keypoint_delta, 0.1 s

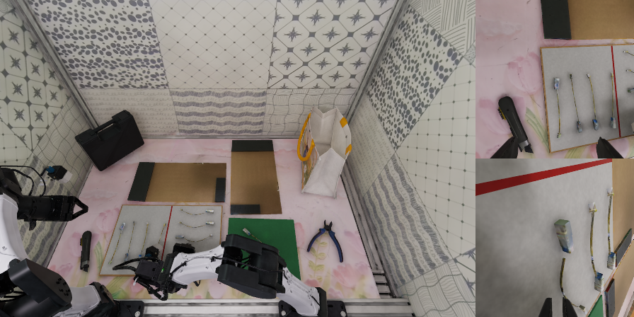R -171 862 308, 2 67 74, 22 -72 65, 10. L -479 667 352, 25 87 42, 97 -22 -11, 63. Camera 896, 0 77 63, 100 0 0

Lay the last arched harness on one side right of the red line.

R542441505498508490498517487 L500500500496501501504499500
